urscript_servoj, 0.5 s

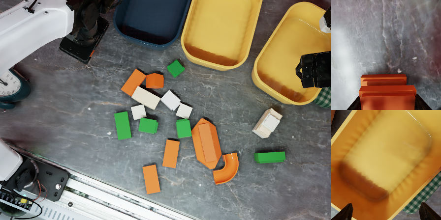R joints 7 118 104 -61 -5 -21, 453 -230 119, 26 10 -96, 49 -87 4, 79. L joints -9 108 73 -55 -12 -93, 338 285 41, 4 21 -98, 99 -11 2, 62. Camera 154 22 743, 14 4 -99, 36 -93 2
servoj([0.1292, 2.0541, 1.8105, -1.0561, -0.0837, -0.3708]) # right
rq_move(44) # right
servoj([-0.1542, 1.8766, 1.2763, -0.9574, -0.2092, -1.6288]) # left
rq_move(88) # left

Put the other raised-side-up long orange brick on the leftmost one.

rq_move(42) # right
servoj([-0.1515, 1.8880, 1.2665, -0.9603, -0.2135, -1.6171]) # left
rq_move(196) # left
